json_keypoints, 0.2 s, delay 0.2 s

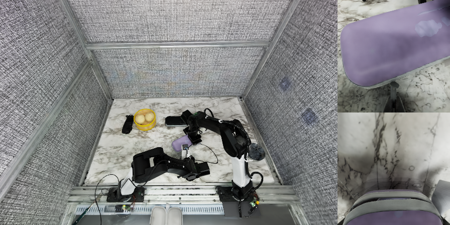R 323 -85 26, 0 3 -100, -89 -46 -1, 82. L 212 -22 23, 80 11 -59, 11 -99 -5, 3. Camera -144 50 885, 64 2 -77, 0 -100 -2
{"right": {"points": [324.0, -87.9, 146.2, 368.8, -61.1, 26.7, 278.2, -108.1, 25.8]}, "left": {"points": [116.0, -35.7, 93.6, 213.3, -33.7, 22.5, 210.8, -10.5, 23.5]}}

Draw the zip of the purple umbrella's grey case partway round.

{"right": {"points": [323.0, -97.8, 156.3, 359.8, -71.4, 36.3, 284.8, -122.1, 36.3]}, "left": {"points": [96.0, -1.7, 103.6, 189.9, -26.8, 32.5, 193.3, -7.1, 32.8]}}
